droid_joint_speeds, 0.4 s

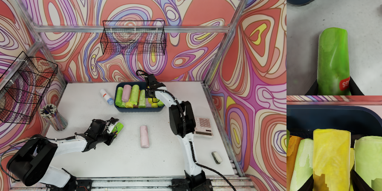R joints 22 134 114 -36 11 18, 556 -123 78, 57 1 -82, 1 -100 -1, 54. L joints -30 86 28 8 3 5, 284 127 19, 52 -37 -77, -57 -82 1, 36. Camera -119 -61 885, 63 0 -77, -1 -100 0

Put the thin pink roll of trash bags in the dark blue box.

[0.12, -0.54, -0.42, -0.20, 0.11, 0.17, 0.40, -0.03, -0.24, 0.20, -0.62, -0.08, -0.17, 1.00]
